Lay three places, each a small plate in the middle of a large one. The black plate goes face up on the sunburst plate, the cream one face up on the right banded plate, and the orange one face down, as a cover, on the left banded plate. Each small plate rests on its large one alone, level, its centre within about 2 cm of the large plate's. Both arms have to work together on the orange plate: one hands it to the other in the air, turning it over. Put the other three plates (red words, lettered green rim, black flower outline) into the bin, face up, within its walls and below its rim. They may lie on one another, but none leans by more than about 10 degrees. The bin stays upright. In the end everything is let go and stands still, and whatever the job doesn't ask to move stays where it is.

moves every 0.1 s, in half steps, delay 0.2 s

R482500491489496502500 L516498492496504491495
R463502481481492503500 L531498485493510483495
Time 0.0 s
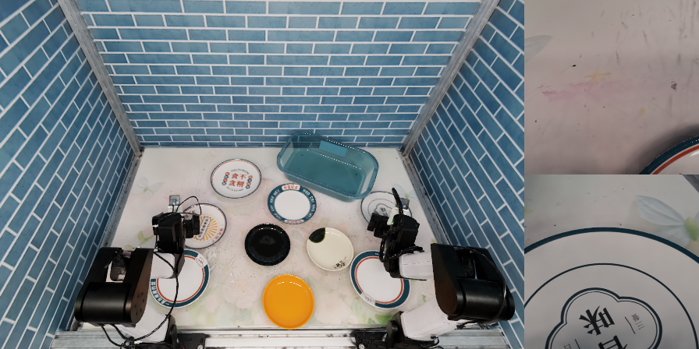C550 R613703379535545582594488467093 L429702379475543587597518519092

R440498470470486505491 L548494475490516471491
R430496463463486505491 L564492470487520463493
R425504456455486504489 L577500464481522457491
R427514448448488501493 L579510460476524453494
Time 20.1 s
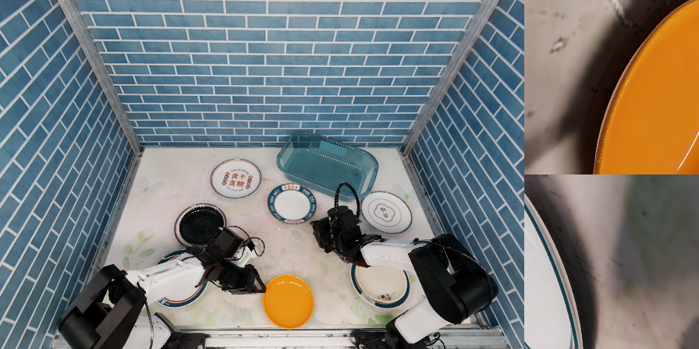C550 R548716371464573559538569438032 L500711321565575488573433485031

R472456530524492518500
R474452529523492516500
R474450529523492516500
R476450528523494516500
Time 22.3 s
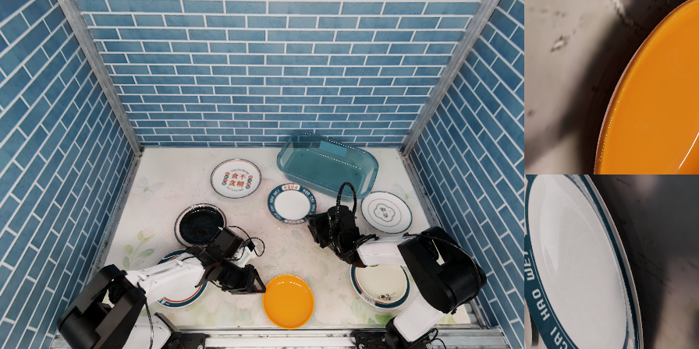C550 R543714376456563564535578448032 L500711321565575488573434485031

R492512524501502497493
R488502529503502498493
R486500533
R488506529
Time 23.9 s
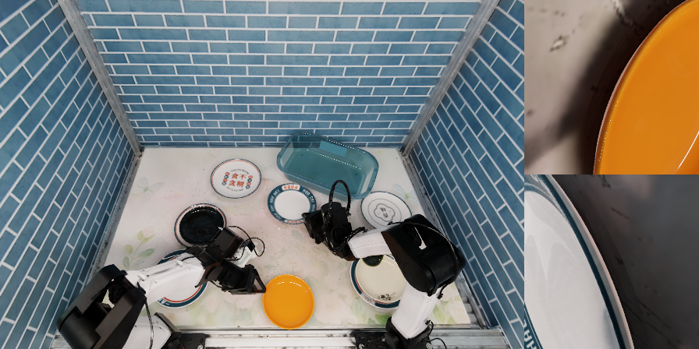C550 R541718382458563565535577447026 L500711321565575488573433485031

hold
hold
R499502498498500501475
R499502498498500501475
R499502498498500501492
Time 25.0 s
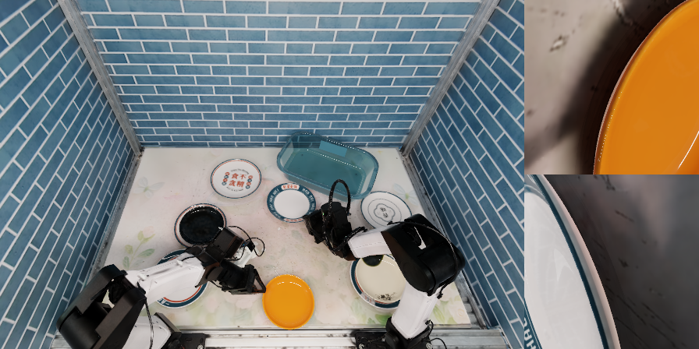C550 R541718382459564565535577447005 L500711321565575488573433485031

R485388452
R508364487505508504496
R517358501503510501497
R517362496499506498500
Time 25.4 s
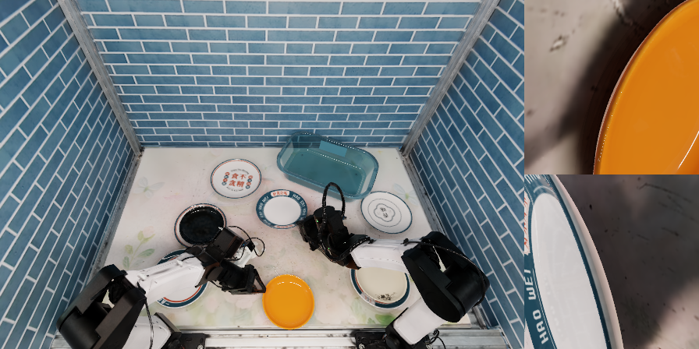C550 R534703372455563564536578449000 L500711321565575488573433485031

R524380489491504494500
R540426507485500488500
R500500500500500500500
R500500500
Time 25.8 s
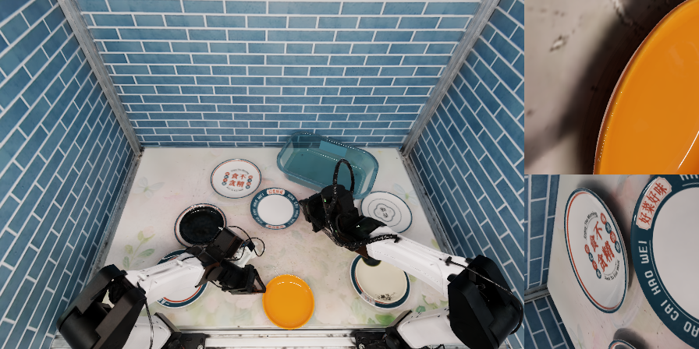C550 R533678376454558568532582452000 L500711321565575488573433485031

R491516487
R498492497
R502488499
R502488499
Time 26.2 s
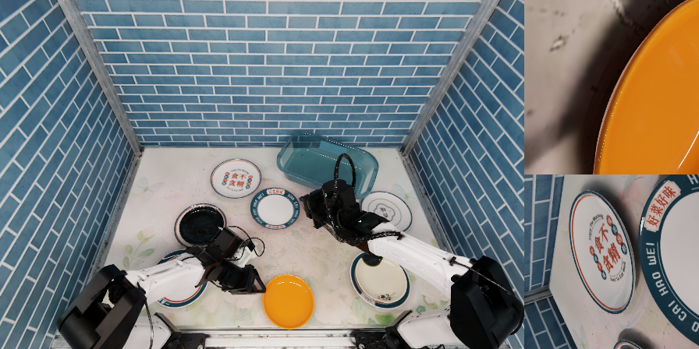C550 R533679376454558567533581452000 L500711321565575488573433485031

R505514497500496500514
R506540494497490499509
R502570489496484498517
R506598487494480494509
R502594484496478493506
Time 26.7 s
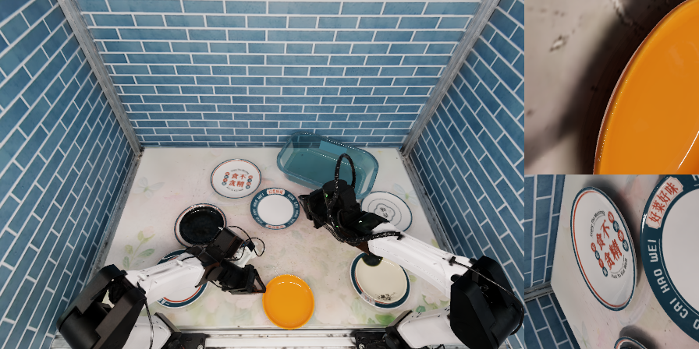C550 R533682376452558566533581453014 L500711321565575488573433485031

R500580486499478496513
R498564489503478498513
R497558492503480498507
R499554491502482499500
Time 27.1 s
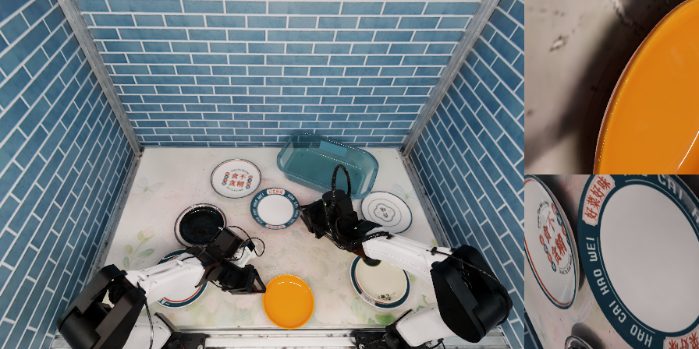C550 R534696374449563559540578452031 L500711321565575488573433485031

R499536491503486501500
R498528494503490501500
R498526497503492501500
R499532498
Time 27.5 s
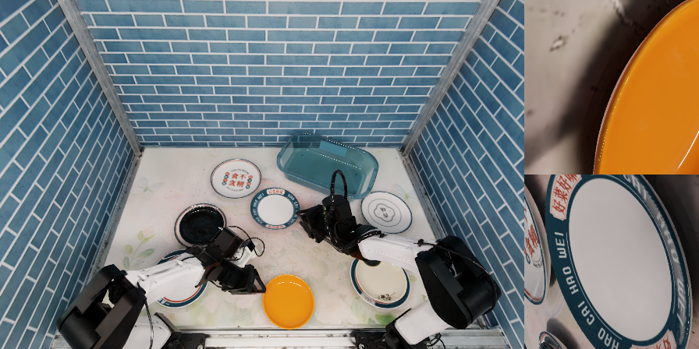C550 R534703374446563556543577454031 L500711321565575488573433485031

R502534496
R504532495
R504530495
R504530495
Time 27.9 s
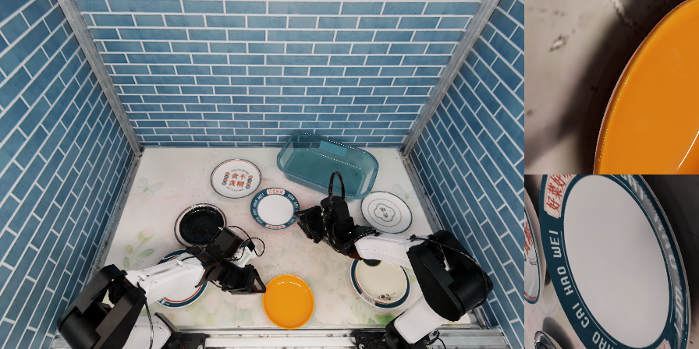C550 R533706375445563555544578455031 L500711321565575488573433485031

R504528492
R506522491
R506516491
R506514491
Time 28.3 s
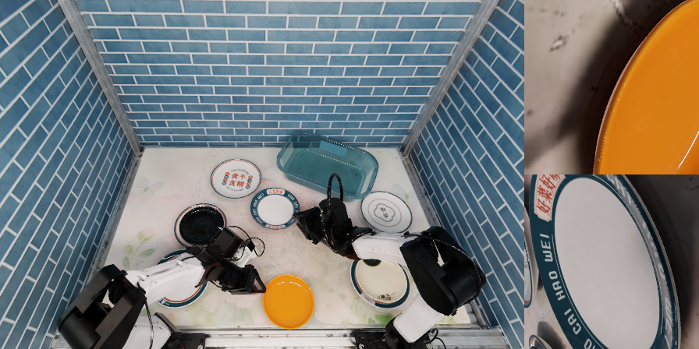C550 R532708375445563555544578455031 L500711321565575488573433485031

R508516490
R507518488
R508516490
R506510494
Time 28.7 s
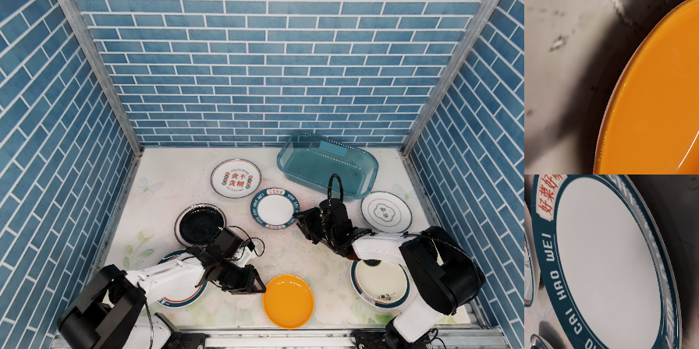C550 R532709375445562555544578456031 L500711321565575488573433485031

hold
hold
hold
hold
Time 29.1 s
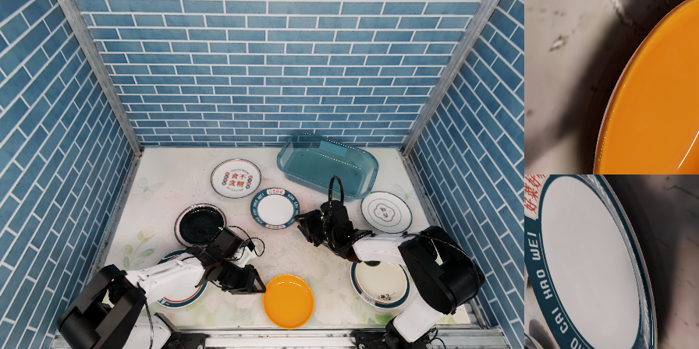C550 R533710374445563555545578456031 L500711321565575488573433485031

hold
R497518502
R493534504
R493538504501500497500
R488528511
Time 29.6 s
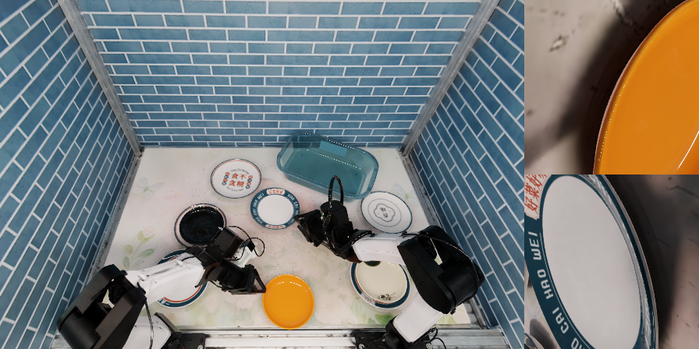C550 R533713374445564554545577455031 L500711321565575488573433485031

R482510517
R482498519
R479492523507502503494
R476488525507502503494
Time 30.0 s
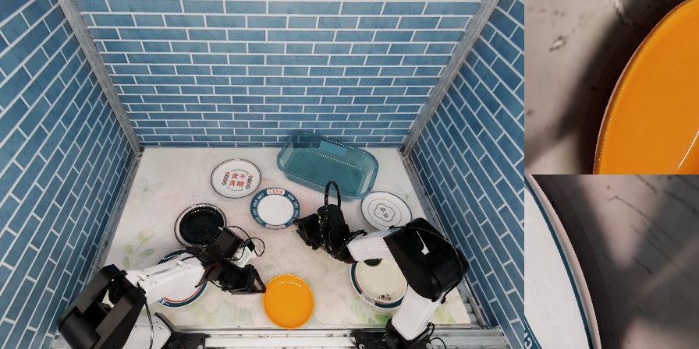C550 R533718375446565553546576454031 L500711321565575488573433485031

R477490527
R477488527
R479492526
R481492522
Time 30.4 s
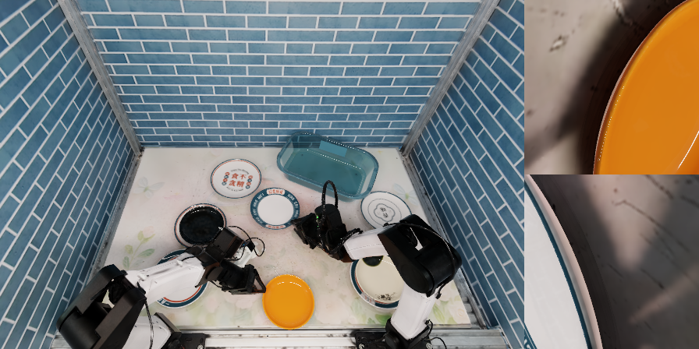C550 R531719377445564554546577455026 L500711321565575488573433485031

R483492518
R489492512
R489492509
R489492509
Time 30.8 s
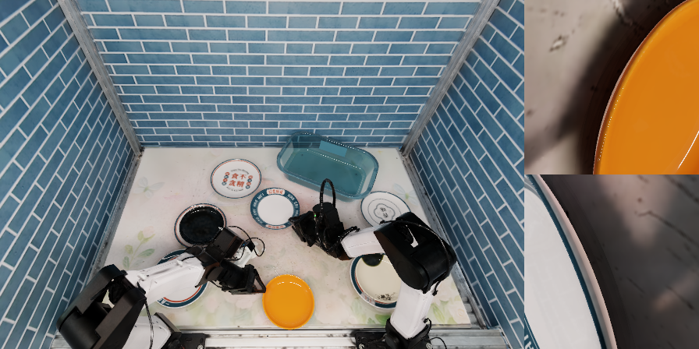C550 R530719378445563554546577456026 L500711321565575488573433485031

R489492509
R491492508
R497496507
hold
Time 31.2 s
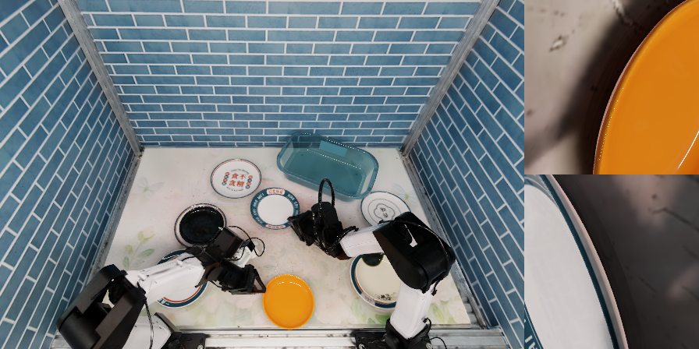C550 R528718379445563555545578457026 L500711321565575488573433485031

hold
hold
hold
hold
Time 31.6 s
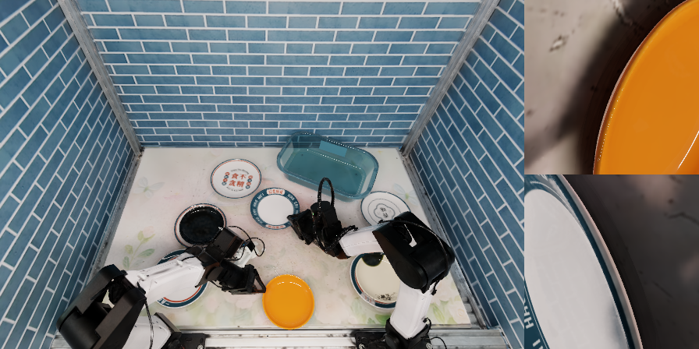C550 R528718380445562556545578456026 L500711321565575488573433485031

hold
R500500500499498498474
R500500500500498500474
R500498500500498500491
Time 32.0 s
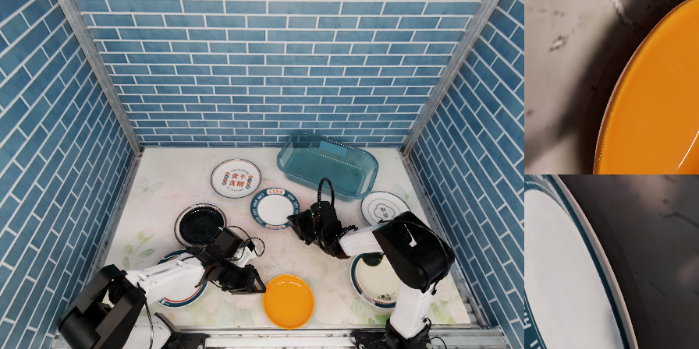C550 R528718380446563555545578456009 L500711321565575488573433485031

hold
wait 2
R506464491
R515428483
R519396478
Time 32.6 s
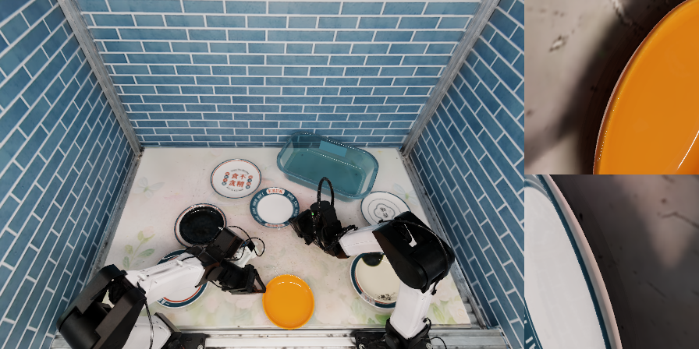C550 R529718379446564554546577455005 L500711321565575488573433485031

R517370482
R516352487508500504497
R517344489508500504497
R521340488505500504497
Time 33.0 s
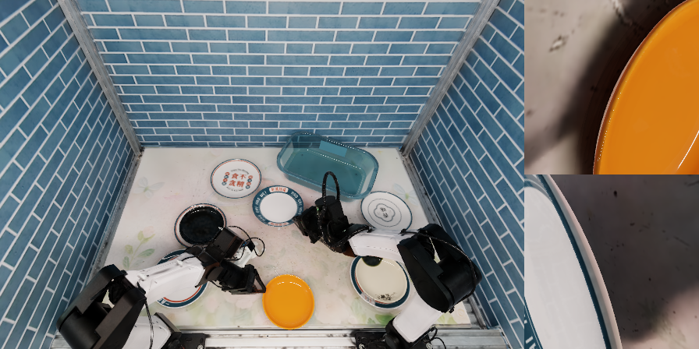C550 R532701375447565554546576454005 L500711321565575488573433485031

R527340490
R538374513501496502497
R545410532499494498497
R548444543498494497497
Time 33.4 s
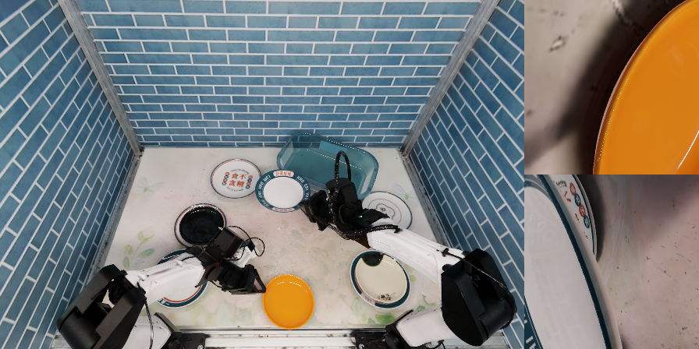C550 R535681376446564555545577455005 L500711321565575488573433485031

R544470552497492495497
R536484558498488497497
R536484565499486498497
R521478546504488502497
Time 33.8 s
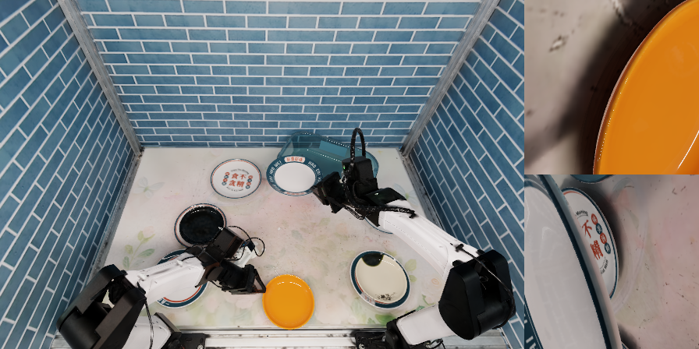C550 R544676385449568553547573451005 L500711321565575488573433485031

R519470547507488503497
R521468553507486503497
R528466570507486503497
R524470554508490502497
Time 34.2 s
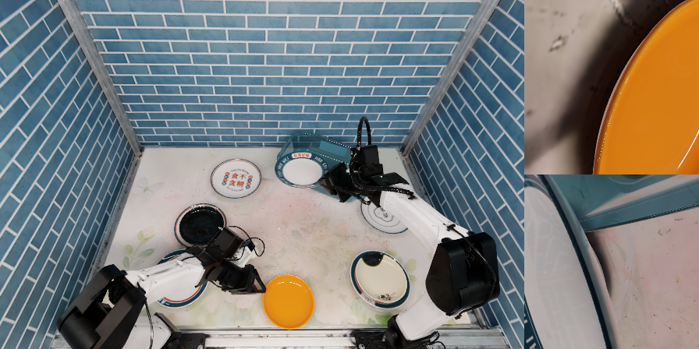C550 R550677394449571549550571450005 L500711321565575488573433485031

R525476548507490503497
R523476549504488502497
R528472568504486502497
R523474552507490503497
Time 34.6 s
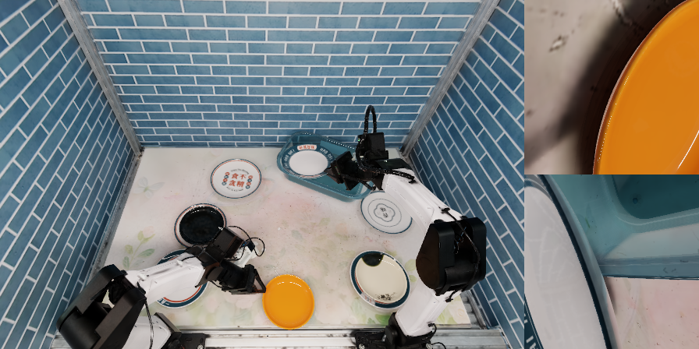C550 R556676404449572548552570451004 L500711321565575488573433485031

R528480546504490502497
R525480546501488502497
R525476560502486503497
R521480546504488502497
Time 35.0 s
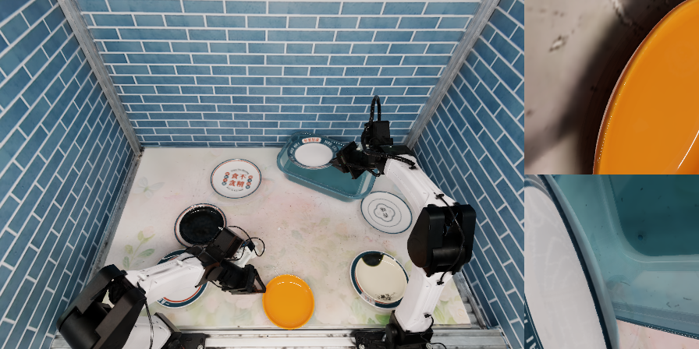C550 R562676416449573546554569451004 L500711321565575488573433485031

R519494528501490504497
R511498517501490504497
R506496520502490506497
R506494520503492505497
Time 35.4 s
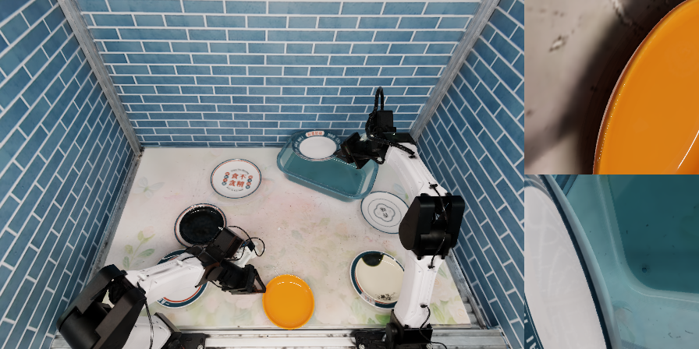C550 R567677422450574545556567452004 L500711321565575488573433485031

R505490518503492505497
R503486515504494507497
R500484514504494507497
R502486513504494507497
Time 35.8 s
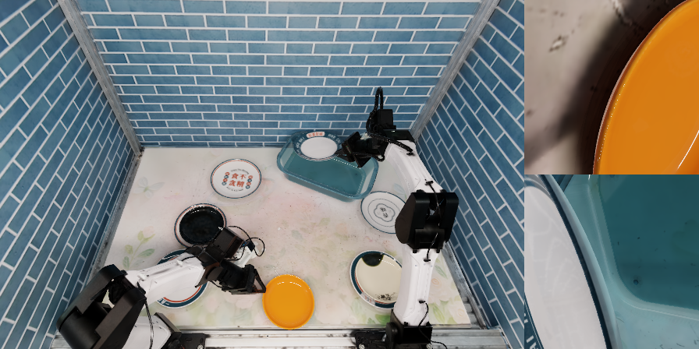C550 R569679426450575543557566452004 L500711321565575488573433485031

R503486515506494506497
R502488513504494507497
R500486507504494507497
R495482503504494507497
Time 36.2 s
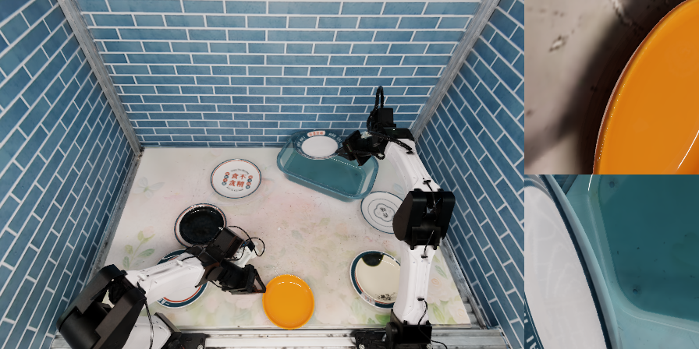C550 R570681428450575543557566452004 L500711321565575488573433485031

R493478500504494507497
R491476501507494507497
R492476503507494507497
R492478503507494507497
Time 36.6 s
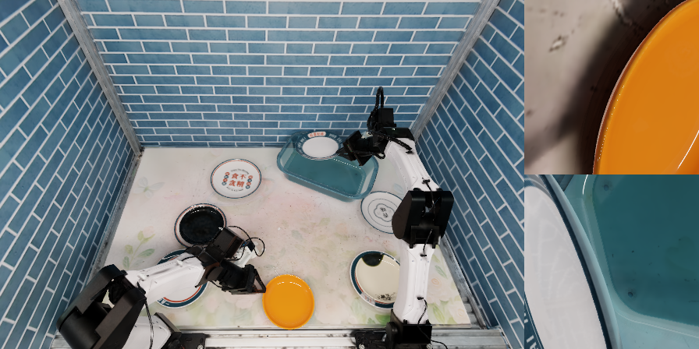C550 R570681428450575542558566452004 L500711321565575488573433485031

R494480502506496506497
R496480505506498506497
R498484504505500504497
R499484506
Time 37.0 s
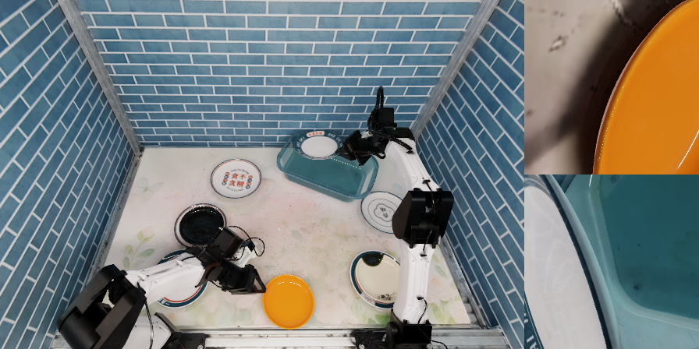C550 R570680428447574541557567453004 L500711321565575488573433485031

R501488504
R501490502
R501490502
R500492500
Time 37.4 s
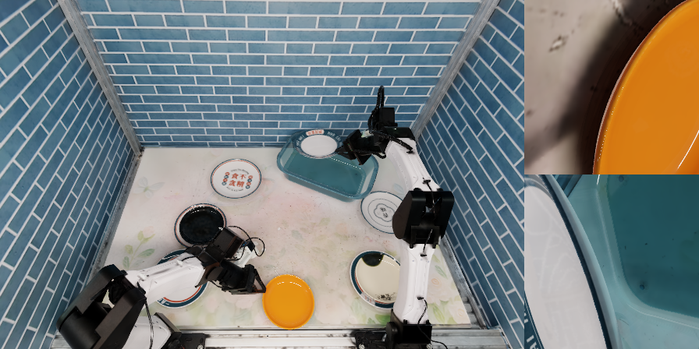C550 R569680428446573542557569454004 L500711321565575488573433485031

R502492499
R502494499
R502494499
R502494499
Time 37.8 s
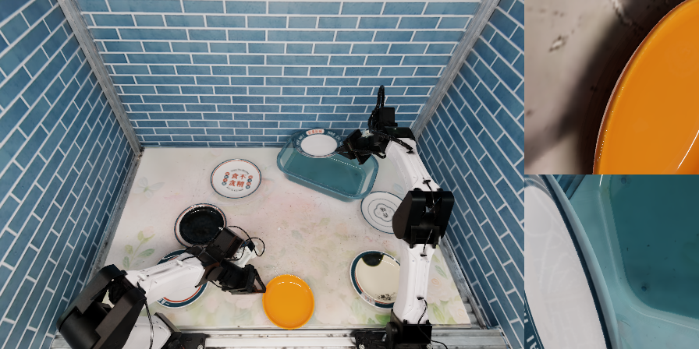C550 R569679429446573543556569454004 L500711321565575488573433485031

R502494499
R499494498
R499494498
R499494498
R499494498
R499494498
R500524500503500498497
R500552500505500497497
R500584500
R502602506
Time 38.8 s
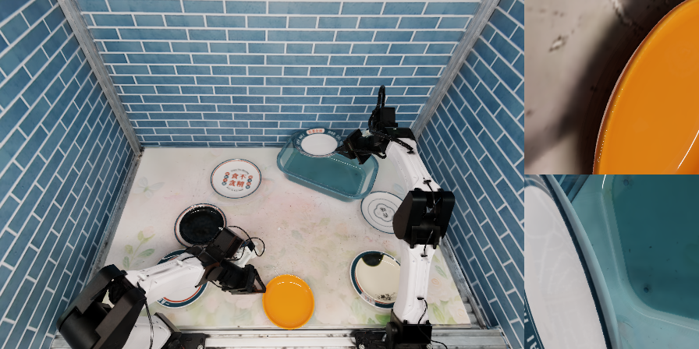C550 R569681428446572544556570455004 L500711321565575488573433485031

R501602512504500495497
R502592513507500496497
R502586513507500496497
R501580512
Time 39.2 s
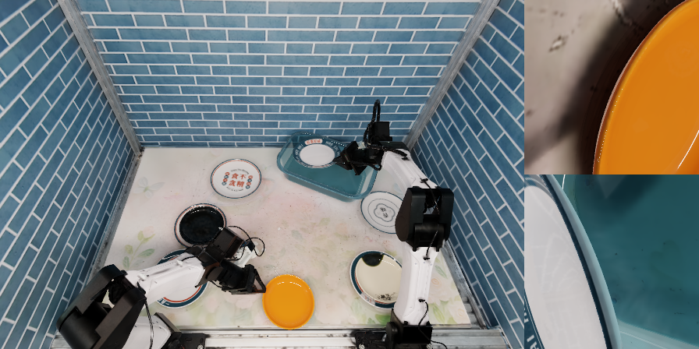C550 R569694427446572544556569455004 L500711321565575488573433485031

R502574511
R503574508
R502578503495500496497
R502584499492500496497
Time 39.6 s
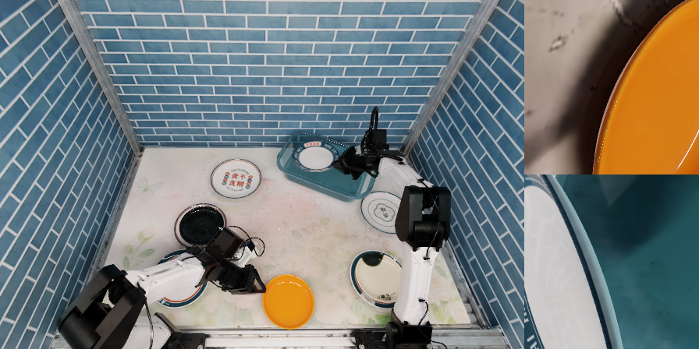C550 R569698429446570547556572458004 L500711321565575488573433485031

R502590496489500495497
R501594494488500496497
R502598492488500496497
R502598492486500497497
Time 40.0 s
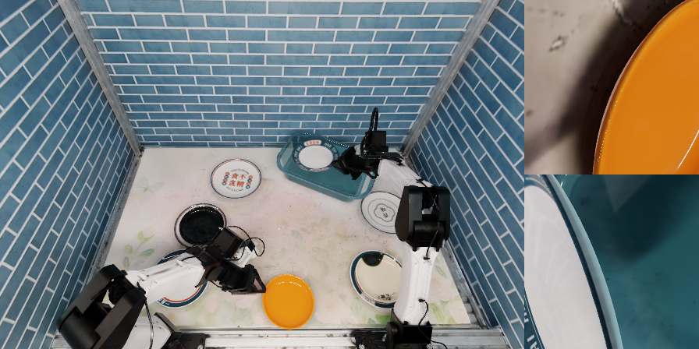C550 R569699430446568549556573460004 L500711321565575488573433485031

R502594492485500496497
R503586493488500496497
R502578492488500496497
R502574492488500496497
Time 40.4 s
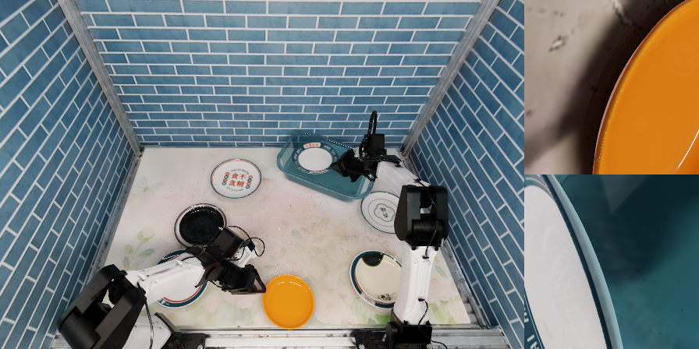C550 R569702430446569548556572460004 L500711321565575488573433485031

R501574490488500496497
R501574490488500496497
R502570489488500496497
R503550491491500497497
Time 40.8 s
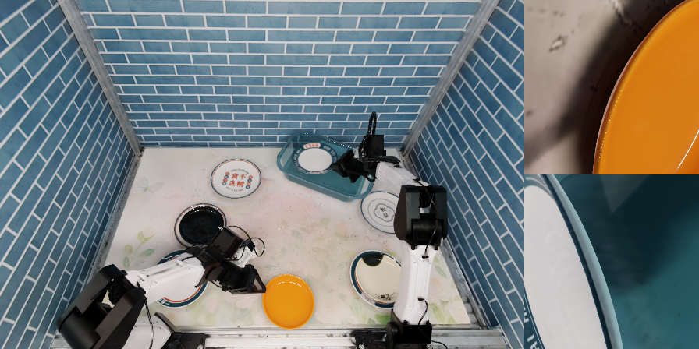C550 R570707430447570547556571458004 L500711321565575488573433485031

R502520496
R498494501
R500492500
R500492500
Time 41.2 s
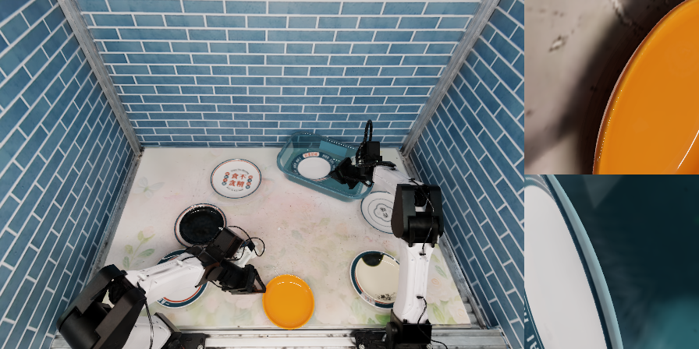C550 R570713429447572545557569456004 L500711321565575488573433485031

R502494499
R500494500
R500494500
R500494500
R500494500
R500494500
R503494501
R503494501500500500514
R500494500500500500513
R500494500500500500510
R500494500
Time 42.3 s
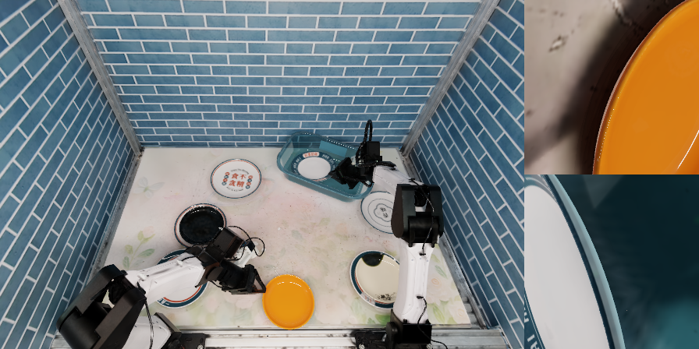C550 R570712429447572545557569456016 L500711321565575488573433485031

R500494500
R500494500
R503504498
R507514493
R511510488
R517506482
R523488480
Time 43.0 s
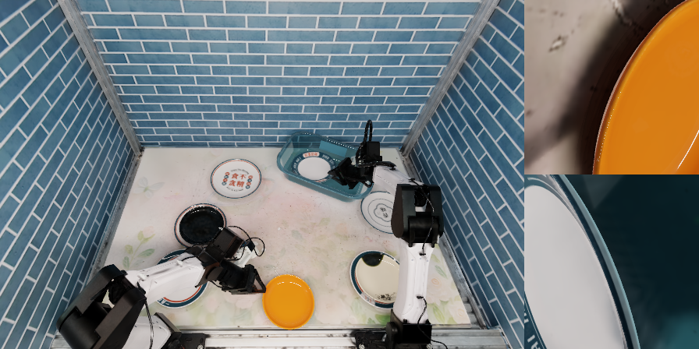C550 R570714428447572545557569456016 L500711321565575488573433485031

R524470482
R524442475503502501500
R522428464499504503500
R524414450495508503500
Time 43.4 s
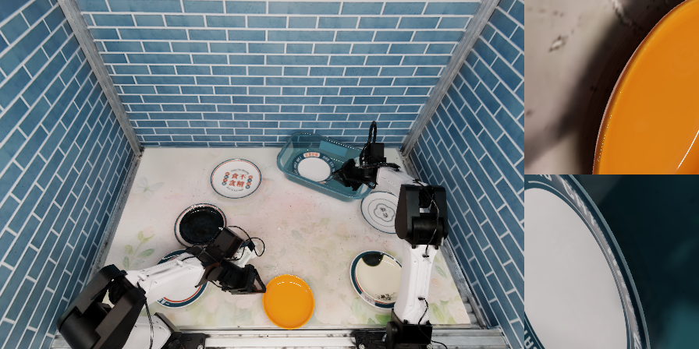C550 R574709427449572547557570457016 L500711321565575488573433485031

R531404441493512504500
R545416422490518507500
R556432407488526508500
R560474402487528509506
